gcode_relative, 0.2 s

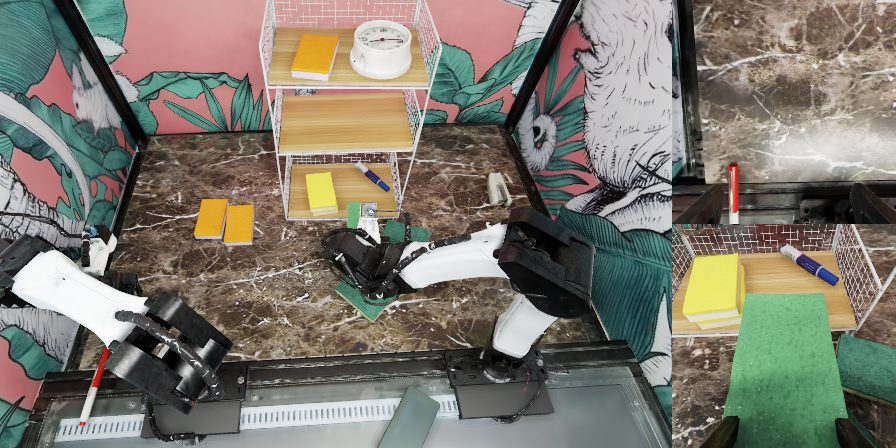R 274 -53 96, 83 -3 -55, -6 -100 -4, 53. L 131 427 171, 34 -3 -94, -1 -100 2, 79. Camera -190 38 838, 57 -4 -82, -6 -100 0

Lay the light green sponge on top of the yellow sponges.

T1 G91 G1 X1.7 Y11.1 Z1.9 A0.2 B0.1 C0.1 S12.1
T2 G91 G1 X-11.4 Y9.0 Z-8.9 A0.9 B0.6 C0.1 S79.8
